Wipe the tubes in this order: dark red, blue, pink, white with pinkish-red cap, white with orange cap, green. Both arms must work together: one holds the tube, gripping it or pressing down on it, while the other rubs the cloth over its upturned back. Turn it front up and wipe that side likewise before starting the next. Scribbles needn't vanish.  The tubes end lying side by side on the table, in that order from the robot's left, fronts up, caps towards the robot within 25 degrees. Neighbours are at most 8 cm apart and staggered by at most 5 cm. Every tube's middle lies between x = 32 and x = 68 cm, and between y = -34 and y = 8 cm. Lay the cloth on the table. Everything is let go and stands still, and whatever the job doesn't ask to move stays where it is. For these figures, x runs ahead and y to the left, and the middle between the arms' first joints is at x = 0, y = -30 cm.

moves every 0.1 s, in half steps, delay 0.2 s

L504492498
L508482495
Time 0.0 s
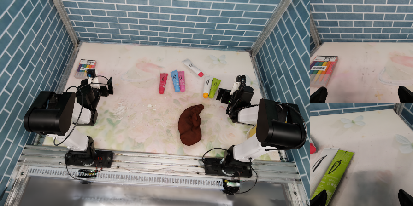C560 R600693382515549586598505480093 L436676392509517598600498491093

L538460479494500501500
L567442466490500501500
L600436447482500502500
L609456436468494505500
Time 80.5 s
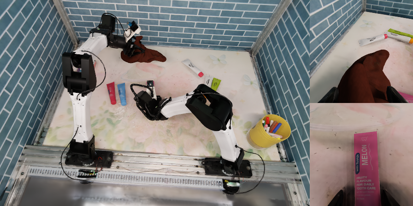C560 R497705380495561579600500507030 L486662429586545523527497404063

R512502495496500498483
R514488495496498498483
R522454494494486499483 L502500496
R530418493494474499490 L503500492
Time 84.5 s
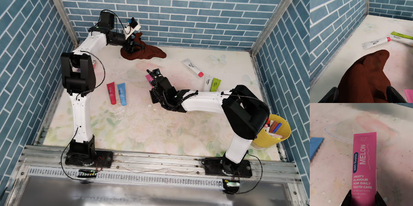C560 R503685379473563573594500535027 L486659431586543526529500404062

R498508500 L501508492
R500506500 L502504496
hold
hold
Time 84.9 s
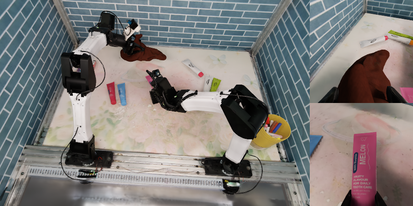C560 R503687379473564572594499535027 L486660429586544524528498404062

hold
hold
hold
hold
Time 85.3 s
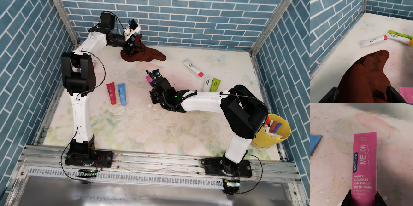C560 R503687379474564572594499535027 L486660429586544523527498404062

hold
R488502499500502500490
R476506498500506502490
R449514494502514502490
R427522488504520502490
R410528482504526500490
R412532483506532499490
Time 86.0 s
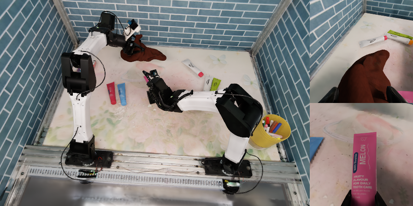C560 R496688379475563573595500532027 L486660429587544523527498404062

R425540486506536497490
R435548490506538497490
R461554491506532496490
R481558492503528494490
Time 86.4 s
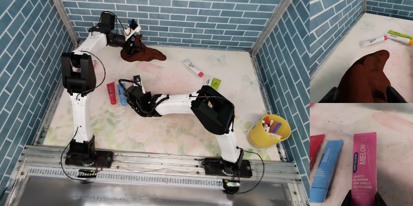C560 R477694376482561577598502521027 L486660429587544523527498404062

R507550493503520492490
R514542499503514494490
R516528499503510494490
R514522499504508496490
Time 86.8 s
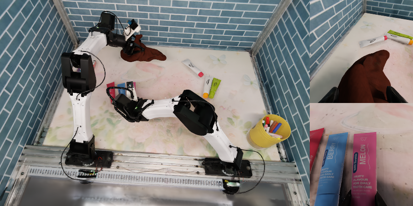C560 R473703375489561579599501513027 L486660429587544523527498404062

R512516499504506496490
R510512497504504496490
R512510497503504494531
R512510497503504494531
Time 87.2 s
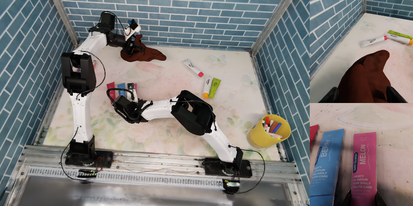C560 R473704376490561579599502511027 L486660429587544523527498404062

R514512495501504492523
R514514495501502492500
R511516493499502492500
R509516491497500492500
